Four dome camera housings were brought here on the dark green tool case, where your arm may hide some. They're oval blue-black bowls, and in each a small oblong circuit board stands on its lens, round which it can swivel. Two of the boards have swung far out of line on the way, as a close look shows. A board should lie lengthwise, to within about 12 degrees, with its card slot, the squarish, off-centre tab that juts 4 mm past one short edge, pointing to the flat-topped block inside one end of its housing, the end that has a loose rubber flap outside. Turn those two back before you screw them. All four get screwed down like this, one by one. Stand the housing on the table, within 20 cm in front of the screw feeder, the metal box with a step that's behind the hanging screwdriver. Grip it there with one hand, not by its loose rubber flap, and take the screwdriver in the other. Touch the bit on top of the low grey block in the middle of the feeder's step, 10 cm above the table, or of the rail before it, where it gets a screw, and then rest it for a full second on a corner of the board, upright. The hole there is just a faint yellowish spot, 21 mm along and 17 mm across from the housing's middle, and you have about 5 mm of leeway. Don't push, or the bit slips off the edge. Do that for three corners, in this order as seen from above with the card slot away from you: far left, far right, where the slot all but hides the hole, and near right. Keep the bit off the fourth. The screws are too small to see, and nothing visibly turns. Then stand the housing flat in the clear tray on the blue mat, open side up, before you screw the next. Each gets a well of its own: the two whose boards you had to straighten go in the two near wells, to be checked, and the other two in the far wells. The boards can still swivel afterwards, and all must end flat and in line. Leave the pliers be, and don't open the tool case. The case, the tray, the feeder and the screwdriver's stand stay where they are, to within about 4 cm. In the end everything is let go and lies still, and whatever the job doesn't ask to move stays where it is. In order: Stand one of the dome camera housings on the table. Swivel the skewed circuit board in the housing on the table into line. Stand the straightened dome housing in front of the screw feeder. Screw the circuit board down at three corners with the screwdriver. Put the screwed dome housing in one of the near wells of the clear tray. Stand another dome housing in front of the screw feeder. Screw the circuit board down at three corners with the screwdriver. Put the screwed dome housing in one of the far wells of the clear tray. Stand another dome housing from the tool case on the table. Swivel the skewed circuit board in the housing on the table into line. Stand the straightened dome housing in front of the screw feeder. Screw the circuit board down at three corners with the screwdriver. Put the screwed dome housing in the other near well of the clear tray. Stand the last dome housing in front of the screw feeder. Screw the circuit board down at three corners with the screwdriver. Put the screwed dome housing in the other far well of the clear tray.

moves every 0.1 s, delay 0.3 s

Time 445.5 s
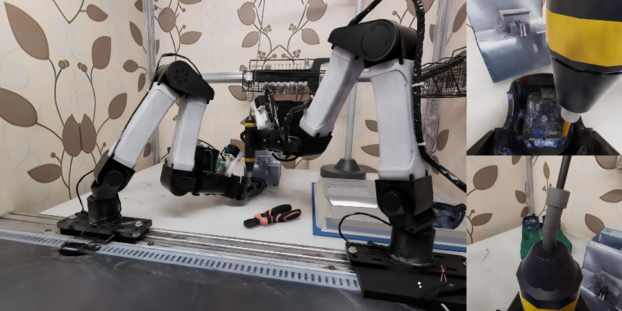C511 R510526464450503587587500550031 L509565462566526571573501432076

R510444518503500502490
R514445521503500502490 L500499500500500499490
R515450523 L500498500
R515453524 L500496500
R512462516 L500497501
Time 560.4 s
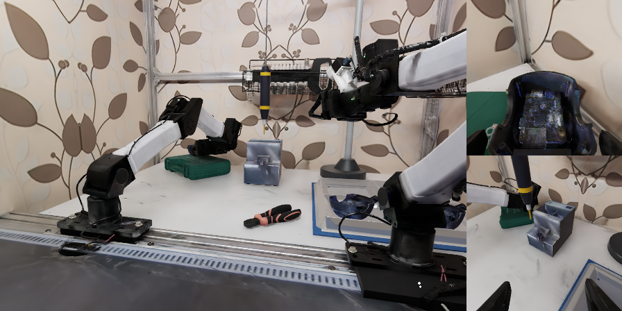C511 R558508438459526587591506541067 L465552556435526572575503566097

R490474499514491500500 L500496500
R492474498513493500500 L500497500
R494476499513495499500
R495477499512496499500
R496480500511497499500
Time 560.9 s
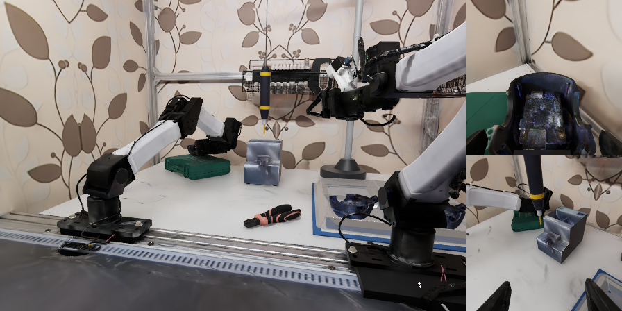C511 R556507440450523584586508550067 L465552556435526572575503566097

R497484500509497499500
R499488500506498500500
R500494500503499500500
R500498500
hold
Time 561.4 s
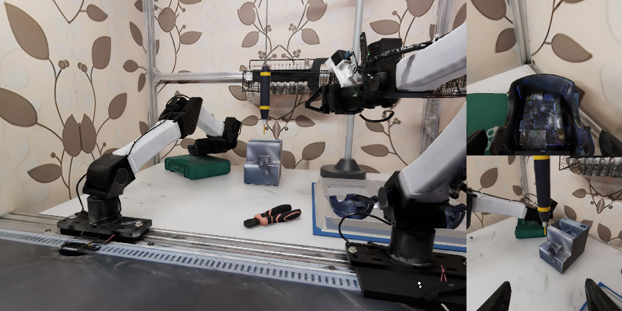C511 R555502439446515583584503554067 L465551556435526572575502566097

hold
hold
hold
L500500500500500500465
L500501500500500500465
L500500500500500500482
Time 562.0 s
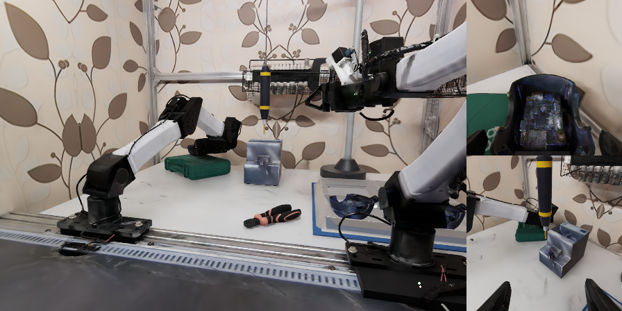C511 R555501439446513583584501555067 L465551556435526572575503567097

L500500500500500500487
L500500500500500500487
L500500500500500500487
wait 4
L500492500
L500484500
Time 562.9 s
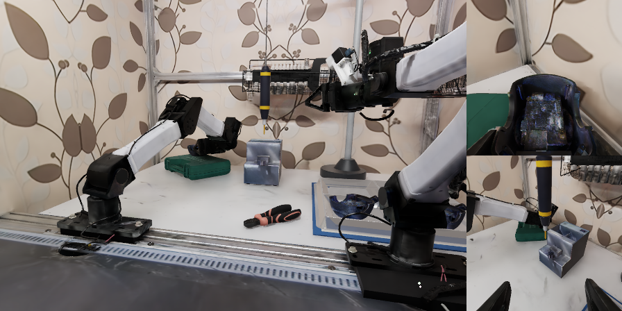C511 R555501439446514583584501554067 L465551556435526572575503567076

L500477500
L501469501
L501470502
L501473502
L500481501
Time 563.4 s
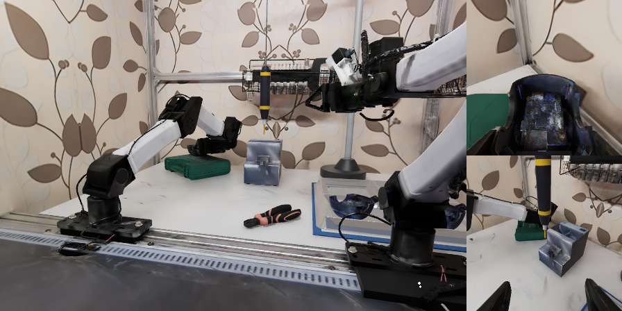C511 R555501440446514583584502554067 L465551556435526571574504567076

L500486500
L501488501
L501487501
L501487501
L501489501
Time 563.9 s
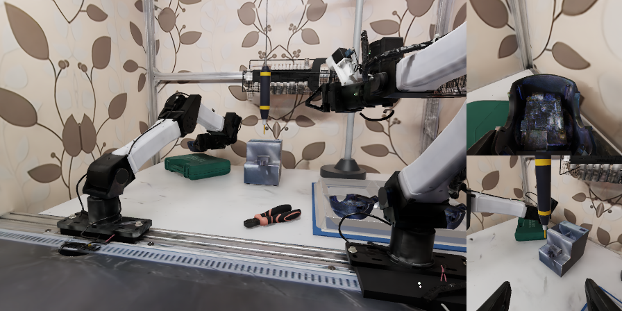C511 R555501440446514583584502554067 L465547556435526571574504567076

L500492501
L500496501
hold
L501502500
L500503500
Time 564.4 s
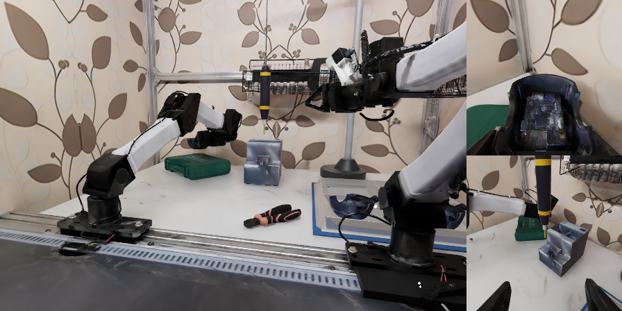C511 R555501440446514583584502554067 L465543556435526572575503567076

L500503500
L500503500
L500503500
L500503500
L500503500
L500503500
L500503500
L500503500
L500502500
L500502500
L500502500
L500502500
L498502491500501500490
L497502483500502500490
L494499471500504500490
L494488468504505498490
L497481465506507497490
L501479466507508496490
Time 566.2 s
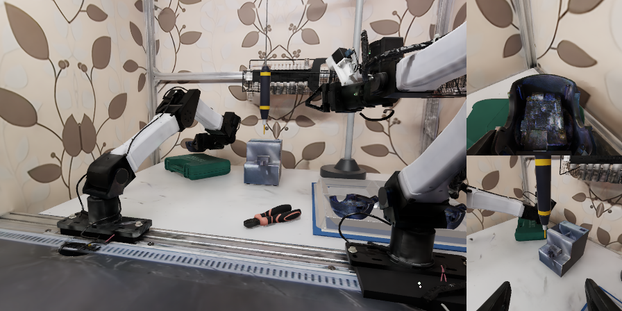C511 R555501440446514583584502554067 L463547552435527570574507566076

L504483465507508496490
L505488463506508497490
L505492473504507498490
L506493472504507498490
L506493470503507498490
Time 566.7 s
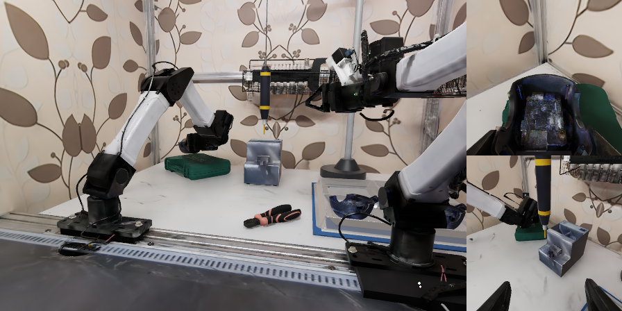C511 R555501440446514583584502554067 L458544535439527575578506562076

L505495468502506499490
L507494466502507499490
L507494464503507498490
L505497464502506499490
L506497464502506499490
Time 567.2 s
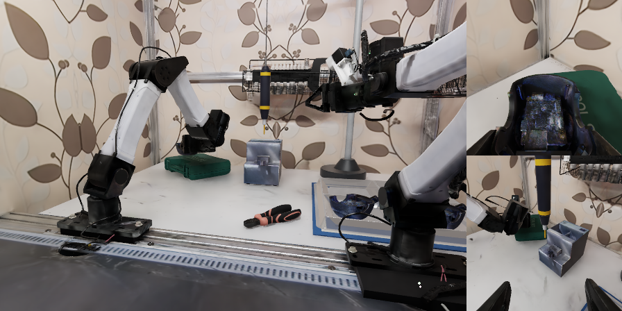C511 R555501440446514583584502554067 L459543521445527579583504556076

L507497463502506499490
L506498461501505499490
L505498460502505499490
L504498459502504499490
L502500459501503500490
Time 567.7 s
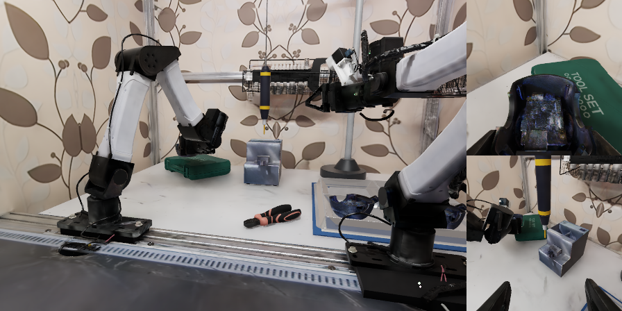C511 R555501440446514583584502554067 L460542505452527584587504549076

L502504458501503500490
L500508457501502501490
L498512462499501503490
L497519464499501503490
L496524465499501503490
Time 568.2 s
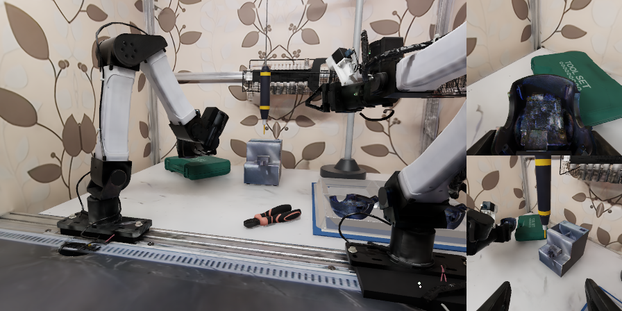C511 R555501440446514583584502554067 L464541488461526588591500541076

L495523469499500503490
L495525470500500503490
L495524471501500502490
L494522476500499504490
L493525482500498504490
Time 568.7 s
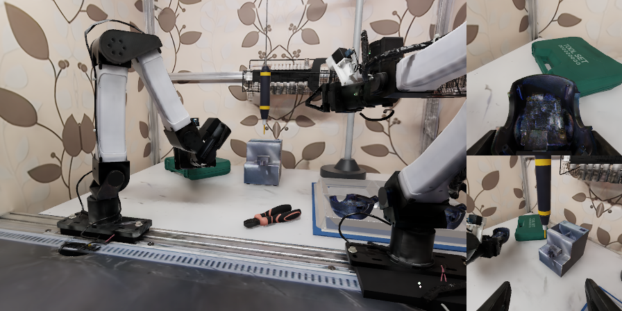C511 R555501440446514583584502554067 L465547475466526590594500535076

L492527487499498505490
L491523490499498506490
L492522493500498505490
L494518496501498504490
L494517496501498504490
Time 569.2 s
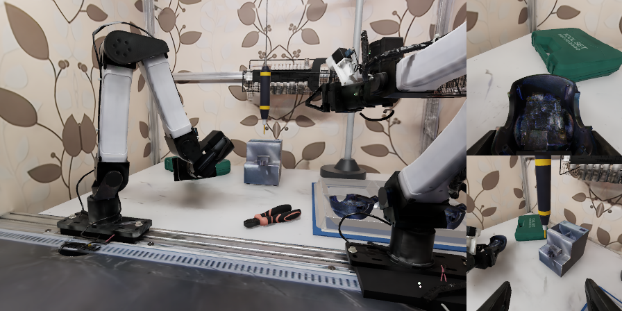C511 R555501440446514583584502554067 L466554468468527591594498534076

L493516496500499505490
L494514497501499504490
L494514497500499505490
L494514497500499506490
L494513497500499506490
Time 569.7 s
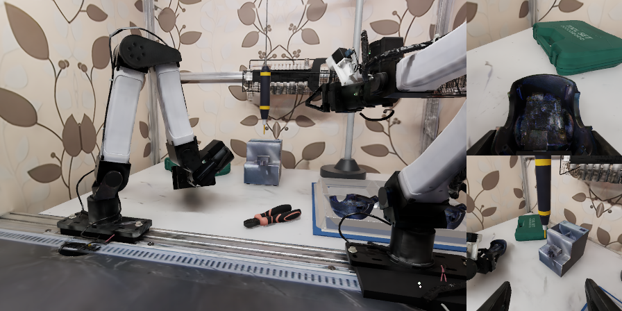C511 R555501440446514583584502554067 L465559467468527591594498534076

L494512496500499506490
L493511496499499506490
L493510496499499506490
L493510496499499507490
L492510496499499507490
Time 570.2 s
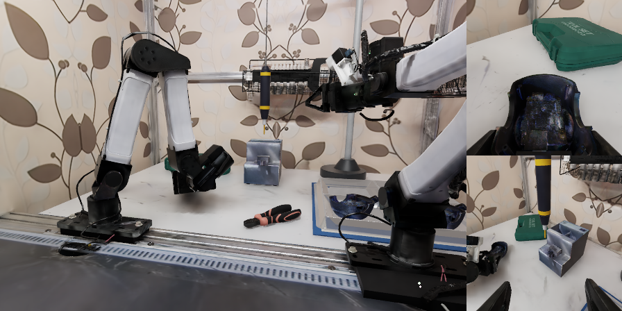C511 R555501440446514583584502554067 L466562468468527591594496534076

L492509496499499507490
L492507496499499507490
L492507495499499507522
L492508495499499508522
L493507496499499507516
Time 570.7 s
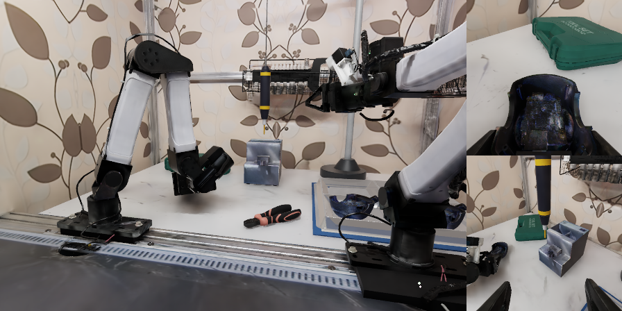C511 R555501440446514583584502554067 L466563468468526591594495534076

L496505497499500505500
L498502499
hold
hold
hold
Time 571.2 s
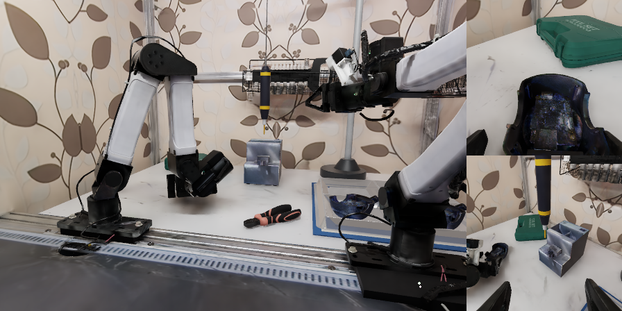C511 R555501440446514583584502554067 L464565467466525591594501535097

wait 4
L503500501
L505500501
L507499502
L509497502
L508487500498500499500
L506477497498501499500
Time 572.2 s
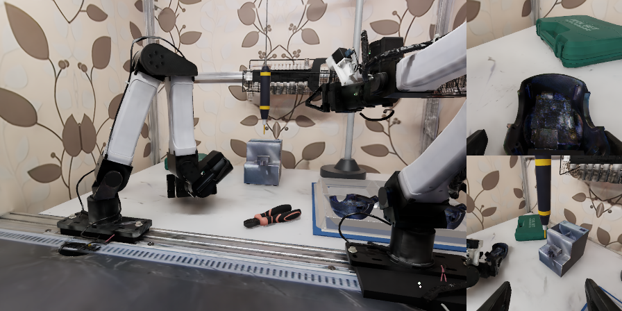C511 R555501440446514583584502554067 L464565467466524591594502535097

L505466496497502498500
L505461495497504497500
L503470498493509498500
L502480500490514499500
L500492504487520500500
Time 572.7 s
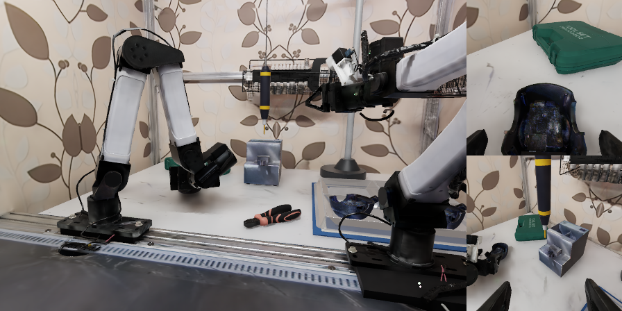C511 R555501440446514583584502554067 L467557466467525591594501534097

L501498508486524499500
L506498511486527498500
L512496512487530496500
L516494511487532496500
L516496509487533497500
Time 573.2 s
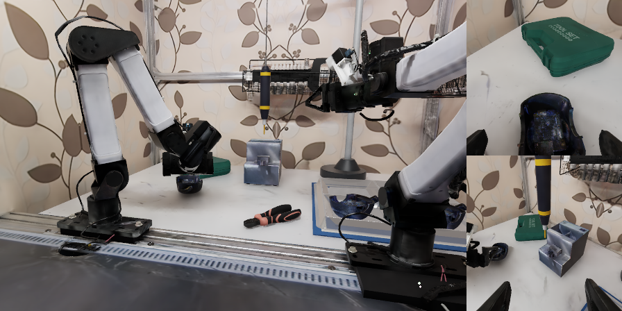C511 R555501440446514583584502554067 L464551466482537591598502519097

L516497507486535498500
L516499504485535500500
L517497504485536500500
L520492504486536499500
L519491504485534499460
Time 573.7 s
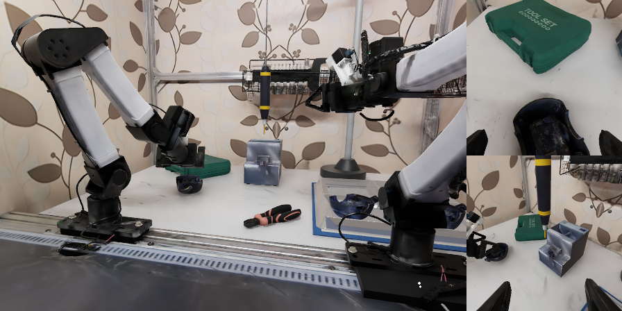C511 R555501440446514583584502554067 L462550471506550587600499493097

L517493502484533500460
L515498501481531502460
L512500499480529503462
L510501498480528505471
L507500497480527505490
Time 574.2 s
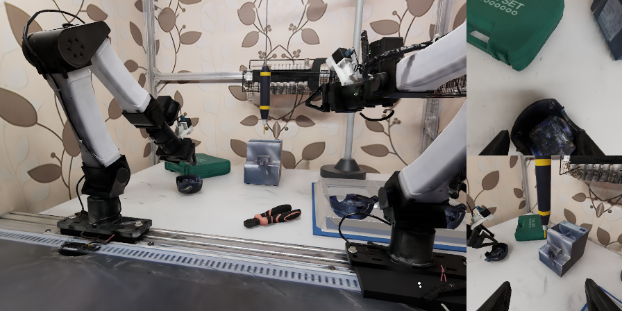C511 R555501440446514583584502554067 L462550477531568566592498460053

L505500497480525506500
L503499496480524507500
L501499495480524508500
L499499495481523508500
L497499494481523509500
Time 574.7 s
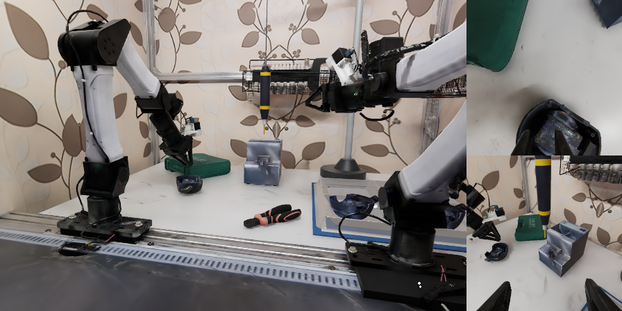C511 R555501440446514583584502554067 L463552481536585537577495437020

L496499493481522510500
L495499494482522511500
L494499494482521513500
L493500492484520513500
L494501490486518511500
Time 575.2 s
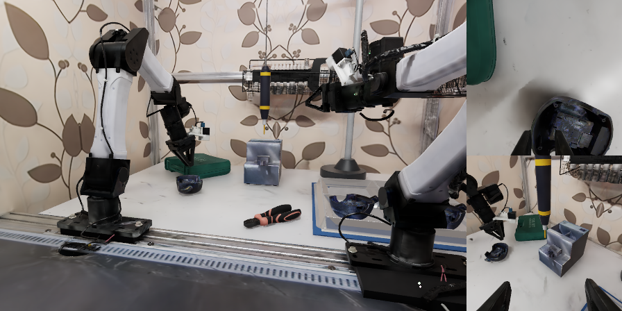C511 R555501440446514583584502554067 L463554485529595510559490420020

L495501488487516510500
L496498488490511506500
L497498491492510505500
L498499492492510505500
L500499495493509504500
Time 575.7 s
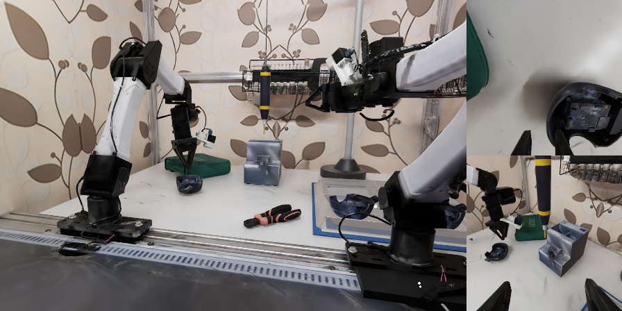C511 R555501440446514583584502554067 L460557488513599492542487410020

L501498495494507502500
L500496492495504501500
L500493493496501499500
L502493494497500499500
L503493494497500498500
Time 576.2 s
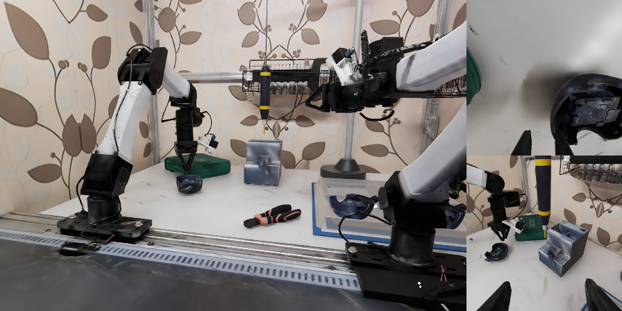C511 R555501440446514583584502554067 L459559488504599486533485407020

L503493495497500498500
L503494495497500498500
L504496496498499498500
L503499496498499498500
L503500497
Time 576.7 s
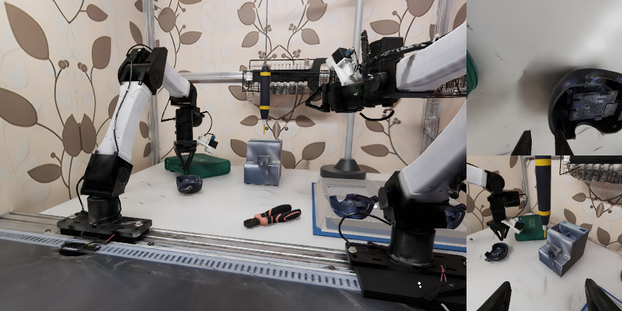C511 R555501440446514583584502554067 L459558487503599485532484407020

L502500499
hold
hold
hold
hold
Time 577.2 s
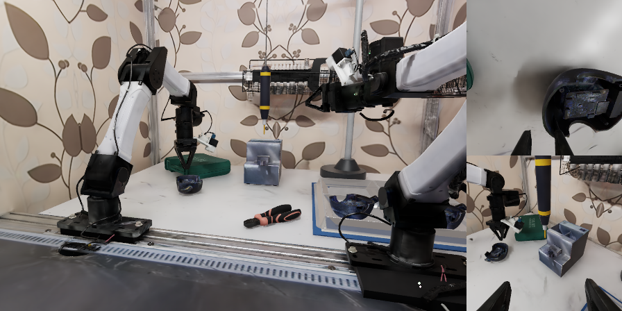C511 R555501440446514583584502554067 L460557486505598483532482407020

L500503500
L499505499
L499508498500501500500
L499510498
L500512498
L500513499
L501513499
L501513500
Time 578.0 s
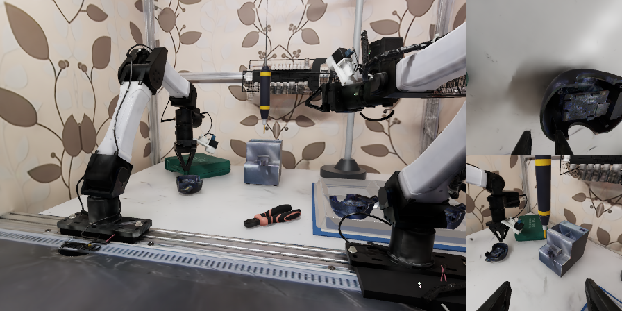C511 R555501440446514583584502554067 L460558485505598482532481407020

L501513501
L500510501
L500511500
L500512500
L500511499
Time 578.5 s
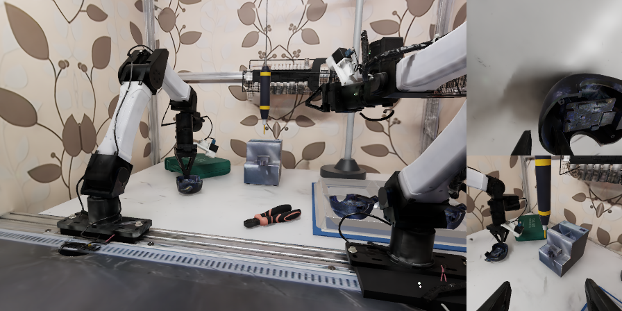C511 R555501440446514583584502554067 L460562485505598482531481407020

L500508500
L500506500
L499506500
L499506499
L499505499
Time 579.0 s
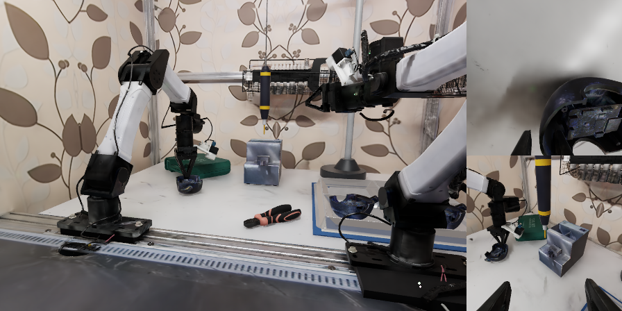C511 R555501440446514583584502554067 L460563485505598482531482407020

L499503500
hold
hold
hold
hold
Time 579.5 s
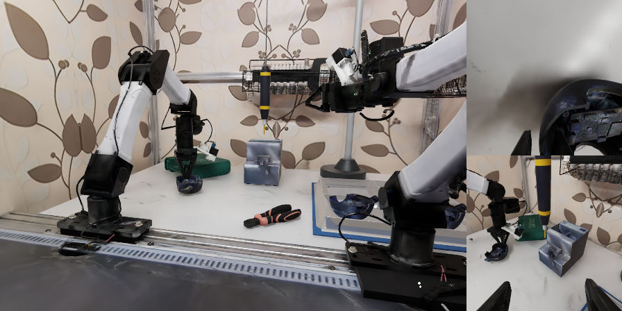C511 R555501440446514583584502554067 L460565484505598483531482407020

L499500500500500500481
L499500500500500500481
L500500500500500500494
hold
hold
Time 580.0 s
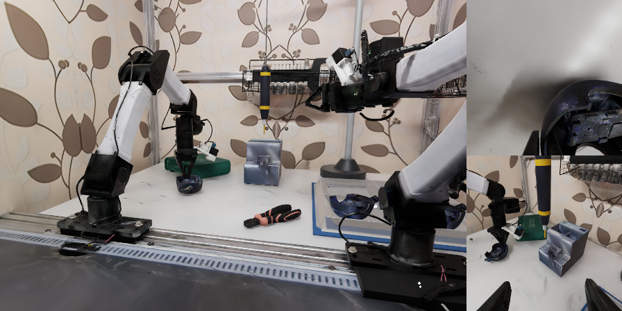C511 R555501440446514583584502554067 L460565484505598483531482407005

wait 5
L499492499
L500484500
L500476500
L500469500
L500473501
L499479499
L499483498
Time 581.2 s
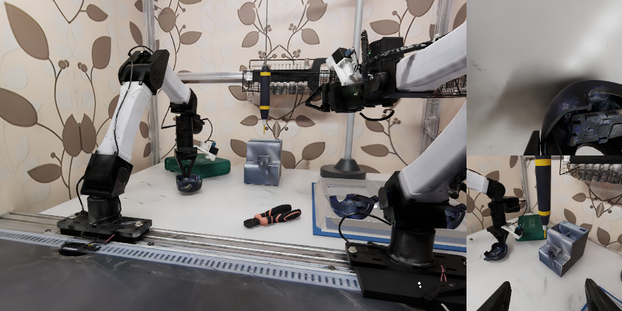C511 R555501440446514583584502554067 L460564484505598482531481407005

L500484499
L500485501
L501485502
L501486502
L501488501
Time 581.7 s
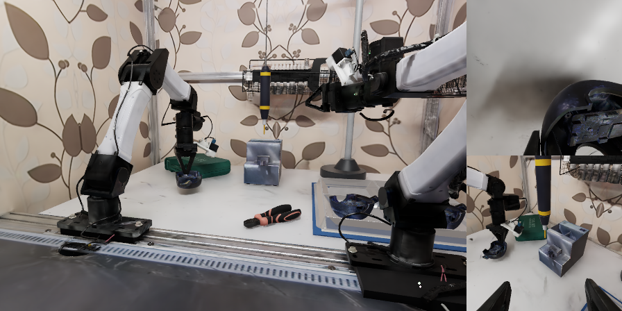C511 R555501440446514583584502554067 L460561484504598480531480407005

L500491501
L500494501
L500498501
hold
hold
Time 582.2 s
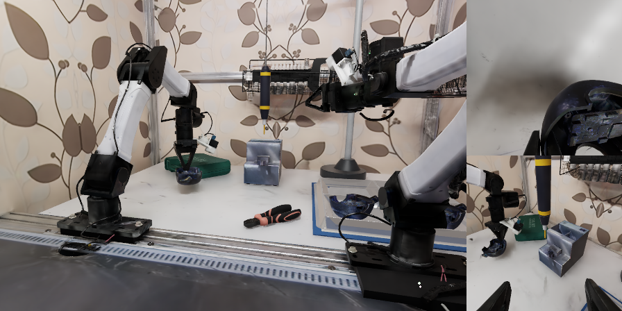C511 R555501440446514583584502554067 L460557484505598482531481407005

hold
L504501498500495500496
L509501495500490500496
L514501491500482500496
L520502488500476500496
L523503487500472499496
L524504488500470499496
L523505489500468499496
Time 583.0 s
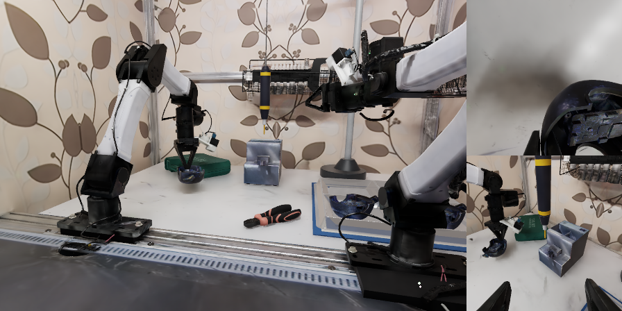C511 R555501440446514583584502554067 L461556483505598483539482410005

L524505490500468499496
L524505491501467499496
L524504491501467499496
L524504492501467499496
L524504493501467499496
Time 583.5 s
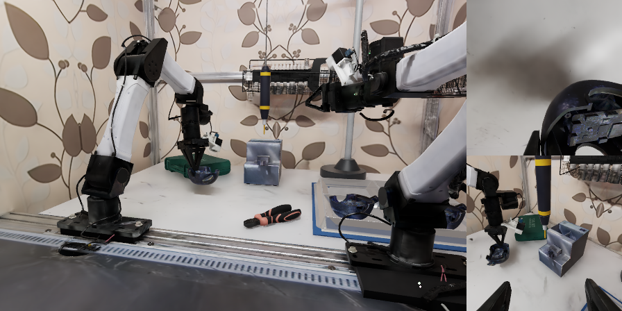C511 R555501440446514583584502554067 L469556477510598485567483427005

L524505493501467499496
L524505492501467499496
L523504492501467498496
L523504493501467498496
L523504494502466498496
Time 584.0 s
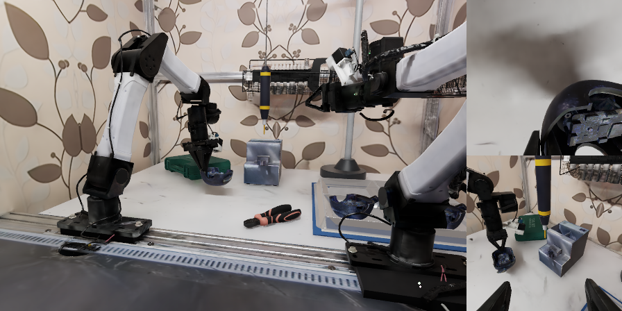C511 R555501440446514583584502554067 L477556471513599489588484455005

L523504494502466499496
L523505494502466499496
L522505495502466500496
L520505496503466500496
L520505497503466501496
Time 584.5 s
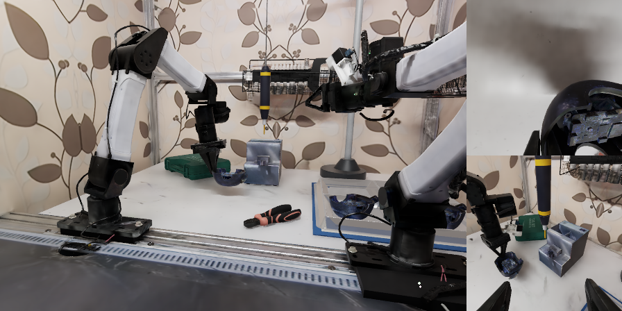C511 R555501440446514583584502554067 L486556466516599494598483489005

L519504497503466501496
L519504497503466501496
L519504497504466500496
L518504497504466501496
L518504497504466501496
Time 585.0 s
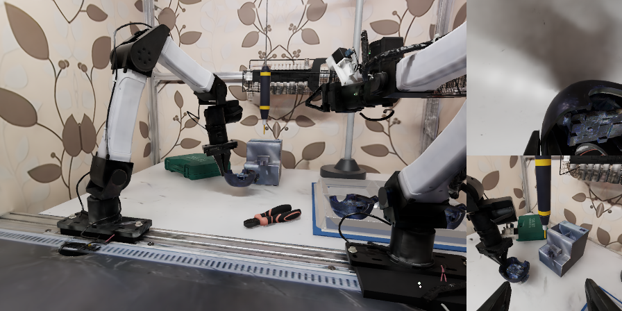C511 R555501440446514583584502554067 L494556460516599499596485524005

L518504497504465501496
L516507500504468500496
L515509503504472500496
L511514507505479500496
L507519509504486501496
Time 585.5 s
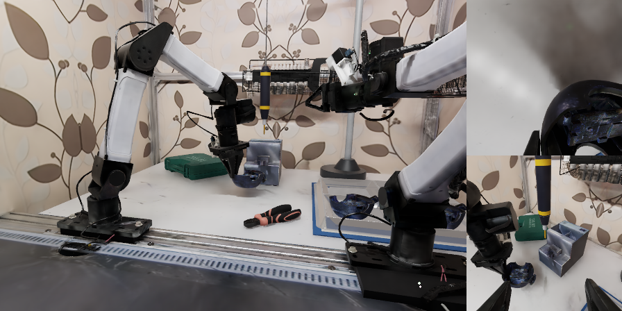C511 R555501440446514583584502554067 L501556455513599504582487556005

L505521510504491502496
L501524508503494503496
L499526506503496503496
L499525505502497503496
L499525505502497503496
